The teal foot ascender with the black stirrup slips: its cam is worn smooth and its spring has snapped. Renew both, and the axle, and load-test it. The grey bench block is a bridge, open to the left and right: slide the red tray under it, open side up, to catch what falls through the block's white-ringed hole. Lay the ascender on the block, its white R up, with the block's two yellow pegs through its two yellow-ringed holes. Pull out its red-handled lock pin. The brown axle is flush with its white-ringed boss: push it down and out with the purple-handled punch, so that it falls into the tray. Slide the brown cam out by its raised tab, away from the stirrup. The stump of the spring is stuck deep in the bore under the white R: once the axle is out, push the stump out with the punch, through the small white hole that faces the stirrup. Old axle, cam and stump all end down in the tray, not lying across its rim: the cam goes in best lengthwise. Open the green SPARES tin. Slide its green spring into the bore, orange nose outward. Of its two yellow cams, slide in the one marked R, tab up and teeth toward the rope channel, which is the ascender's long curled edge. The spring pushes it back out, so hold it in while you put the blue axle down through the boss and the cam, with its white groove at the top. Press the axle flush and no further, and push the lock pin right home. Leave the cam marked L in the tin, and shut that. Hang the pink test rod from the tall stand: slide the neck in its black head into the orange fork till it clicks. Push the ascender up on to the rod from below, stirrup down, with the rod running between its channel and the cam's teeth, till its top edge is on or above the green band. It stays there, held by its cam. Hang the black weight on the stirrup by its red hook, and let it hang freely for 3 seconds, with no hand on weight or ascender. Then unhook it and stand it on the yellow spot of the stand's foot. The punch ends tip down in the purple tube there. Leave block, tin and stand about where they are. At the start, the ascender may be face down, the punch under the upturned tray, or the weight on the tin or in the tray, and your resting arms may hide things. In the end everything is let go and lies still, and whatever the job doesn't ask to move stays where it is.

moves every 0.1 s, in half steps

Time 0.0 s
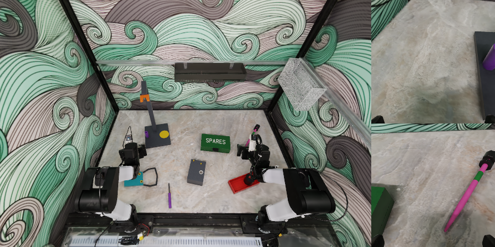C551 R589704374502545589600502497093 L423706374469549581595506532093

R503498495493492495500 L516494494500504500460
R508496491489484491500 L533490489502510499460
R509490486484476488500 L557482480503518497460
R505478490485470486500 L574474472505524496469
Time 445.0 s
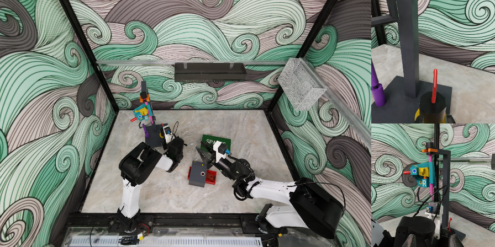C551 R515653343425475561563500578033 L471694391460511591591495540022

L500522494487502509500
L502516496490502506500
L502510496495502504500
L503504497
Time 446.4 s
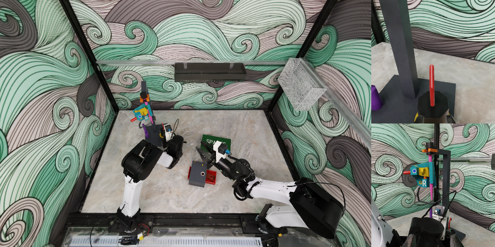C551 R515653343425475561563500578033 L470698397460514591592502540022

L486498533
L488496532
L485496529
L486496526
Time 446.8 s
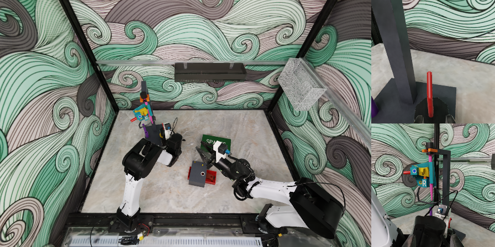C551 R515653343425475561563500578033 L469699400461514591592503539022

L487496525
L487496525
L486496523
L487496519
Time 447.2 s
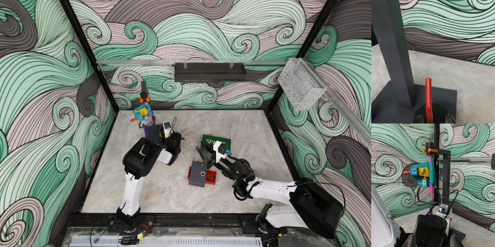C551 R515653343425475561563500578033 L468699402461514591592503539022

L489494515
L492494512
L491494511
L491494511504496499495
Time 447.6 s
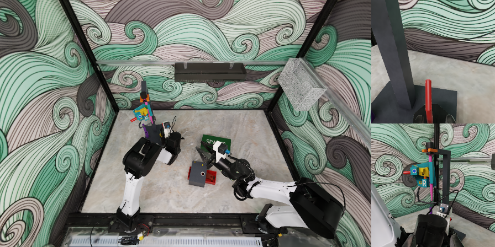C551 R515653343425475561563500578033 L468699403461514591592503539022

L491494511504496499495
L491494508503496497491
L493496504503498497491
L496496501502498499493
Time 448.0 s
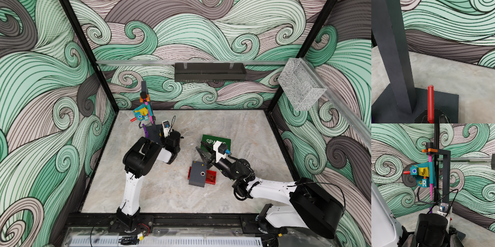C551 R515653343425475561563500578033 L467699404460514591592502540010

L500496500502498499495
L502498499502500499495
L503498500502500499495
L503498500502500499495
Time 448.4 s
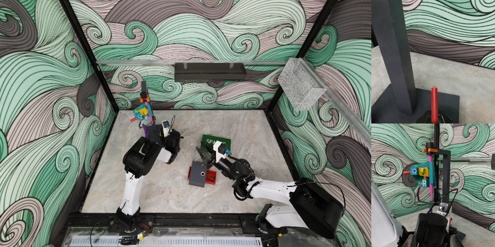C551 R515653343425475561563500578033 L466699404460513591591501540005

hold
L500498500500500500506
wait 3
L500488500
L500478500
L500466500
L500452500
L499446498
L499440498
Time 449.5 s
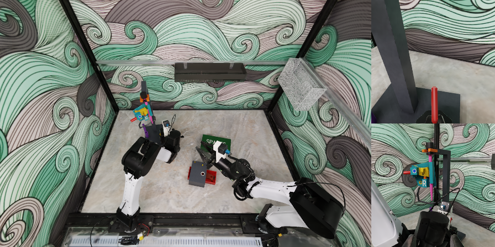C551 R515653343425475561563500578033 L466698404460516590591504540005

L500442500507500496500
L500442500510500496500
L500442503512498495500
L500442503512498495500
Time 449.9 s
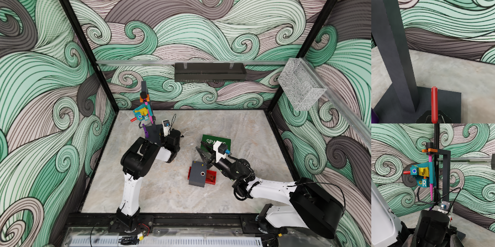C551 R515653343425475561563500578033 L466698404460517590592506540005

L500442503512498495500
L498442501513498494500
L500444503513498494500
L500446503515498492500
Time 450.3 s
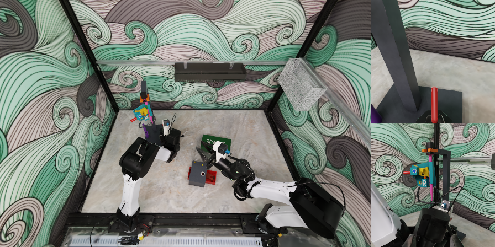C551 R515653343425475561563500578033 L466697404460518590591507540005

L500450506516498491500
L500462506515498492500
L501476504512498495500
L501484504509498495500
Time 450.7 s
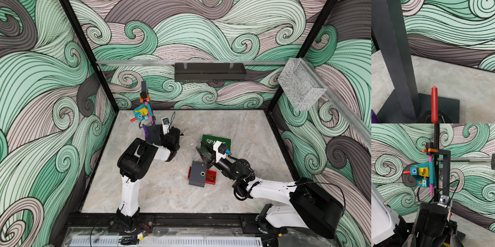C551 R515653343425475561563500578033 L466693404460515590592504540005

L500488503507498496500
L500492503
L500496503
hold
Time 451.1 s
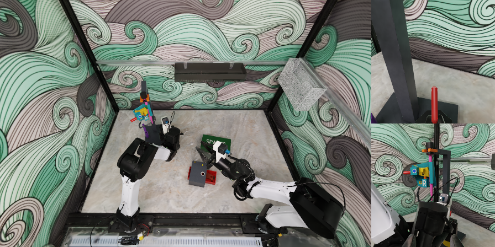C551 R515653343425475561563500578033 L466691404459513590591501541005

hold
L500506500
L500508500
L500508500
L502508499
L502508499
L500508500
L500508484
L501508470
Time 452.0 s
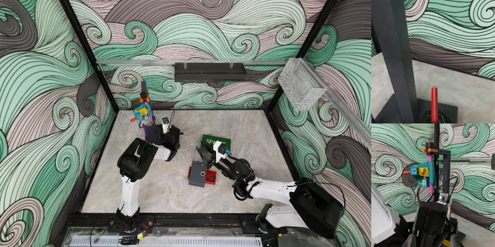C551 R515653343425475561563500578033 L466690404459513590591500541005

L494510441
L489508414
L491498429
L486480430505500496500
